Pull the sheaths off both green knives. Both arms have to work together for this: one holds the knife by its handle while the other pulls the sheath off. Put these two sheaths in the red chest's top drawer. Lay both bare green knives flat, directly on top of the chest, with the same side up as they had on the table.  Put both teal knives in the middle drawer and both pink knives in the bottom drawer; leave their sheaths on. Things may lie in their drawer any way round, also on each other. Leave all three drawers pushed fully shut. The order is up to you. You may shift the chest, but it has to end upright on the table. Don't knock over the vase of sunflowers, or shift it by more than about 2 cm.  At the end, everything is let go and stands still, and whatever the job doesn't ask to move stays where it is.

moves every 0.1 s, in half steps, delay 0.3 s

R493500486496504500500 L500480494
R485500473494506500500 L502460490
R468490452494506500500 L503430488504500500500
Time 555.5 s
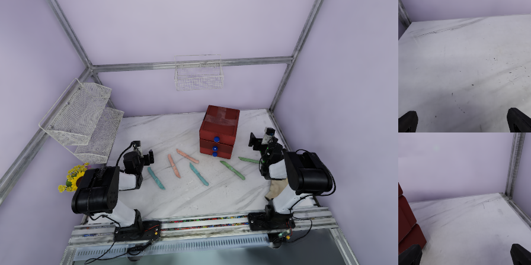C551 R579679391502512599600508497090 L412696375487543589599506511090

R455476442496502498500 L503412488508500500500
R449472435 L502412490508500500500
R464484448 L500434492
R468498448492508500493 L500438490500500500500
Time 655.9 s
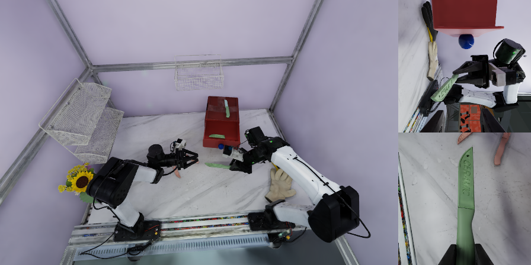C551 R530675336443582505521509597017 L493669347600500507500400502035

R481450521521500513490
R481452521519500513490
R481452519519500511490
R483458517517500511490
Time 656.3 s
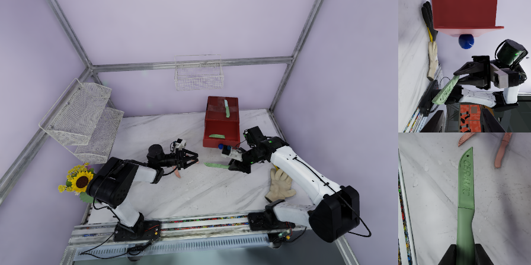C551 R529674336443582505521509597017 L493669347600500507500400502035

R488470509514498509490
R494488504506500504490
R496498500
hold
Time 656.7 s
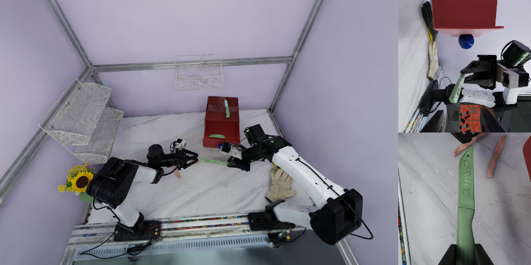C551 R527669338440579511521502598017 L493669347600500507500400502035

hold
hold
L506498500
L512496503502500498500
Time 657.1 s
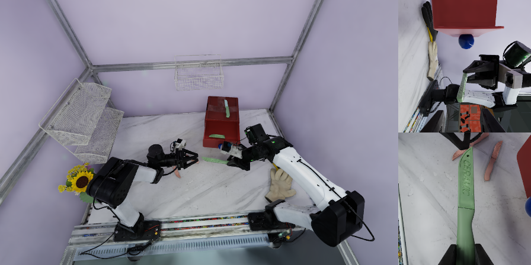C551 R527668339439578513521501598017 L493669347600500507500400502035

L524498501
L534500502502500496500
L538498504
L540494506504498496500
L536486506504498496500
L532484506506498496500
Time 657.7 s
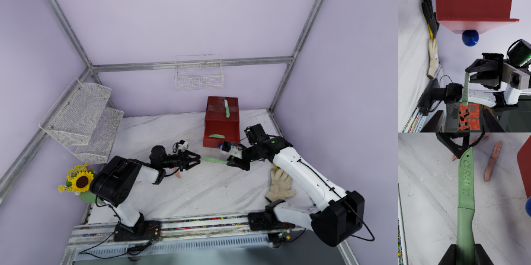C551 R527668339439578513521501598017 L496670345600501505500400504035

L524486505506498496500
L518488505504500498500
L512490507
L508488508
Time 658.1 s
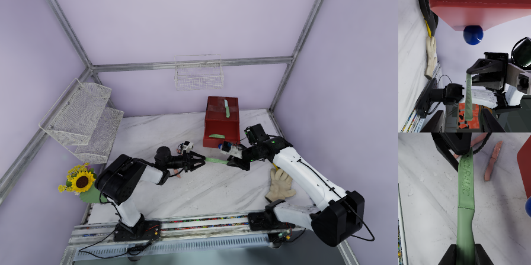C551 R527668339439578513521501598017 L502671344600500504500400503035

L506490508504498498464
L504492508502498498464
L504492508502498498486
L504496508502498500494
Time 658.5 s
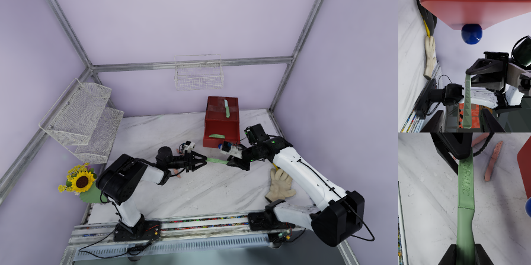C551 R527668339439578513521501598017 L503670344600500503499400503035

L504496508502498500494
L504496508502498500494
R508506496498500496490 L501498512502494500494
R516514493494502492490 L497498518502492500494
R527520487491506486490 L493498524502488500494
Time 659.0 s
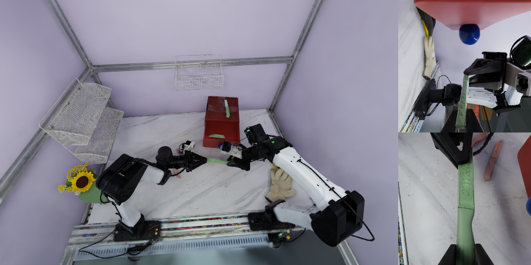C551 R527668339439578513521501598017 L503670344600499503499400502006

R537528484489508481490 L488500531500484500494
R547534478485510475490 L484500537500482500494
R557540473483510471490 L480500543500478500494
R566546465480512465490 L474502551500476500494
R576552460476514461490 L469502557500472500494
R582552454474512461490 L465502556500472500494
R587552450474512461490 L459504558500472500494
R595552446472512461490 L455504558500472500494
R603554443472512461490 L451506558498472500494
R609554439472512459490 L447508558498472502494
R617558436472512457490 L441514557494472502495
R623558432470514455490 L435518557492472504495
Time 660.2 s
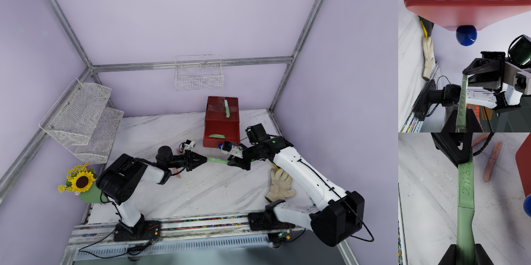C551 R527668339438578513521501598017 L503669345600498503498400501006

R621560432470516451490 L437520557492472504495
R619564432469518446490 L437522557490472504495
R615566431467520444490 L435526557490472506495
R613566433467520444490 L435526557490470506495
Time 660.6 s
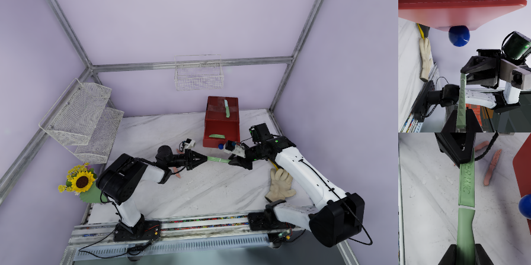C551 R528666339433573512518500598017 L504667345600497503497400498006

R619566432467518444490 L431526559490470506494
R617566434469518444490 L431526559490470506494
R611566435469518446490 L431524559490470504494
R609562435468516450490 L431520557492472504494
